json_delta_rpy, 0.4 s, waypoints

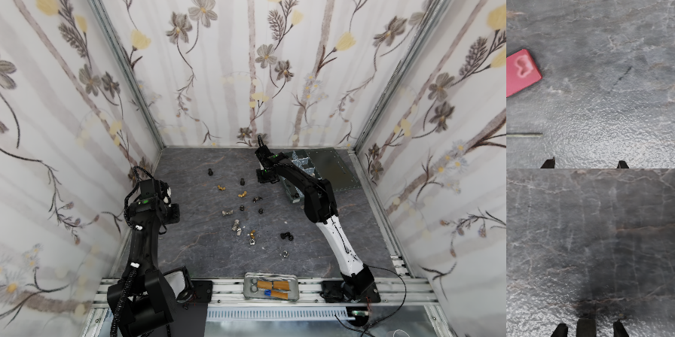R 501 -4 26, 32 11 -94, 22 -97 -4, 26. L 237 376 137, 37 5 -93, 17 -98 1, 40. Camera -130 69 884, 63 -1 -77, 0 -100 2

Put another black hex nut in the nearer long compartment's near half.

{"right": {"position": {"x": -0.2, "y": -4.0, "z": -6.3}, "rotation": {"roll": 0.1, "pitch": 1.0, "yaw": -0.6}, "grip": 0.28}, "left": {"position": {"x": 0.1, "y": 0.1, "z": 0.1}, "grip": 0.42}}
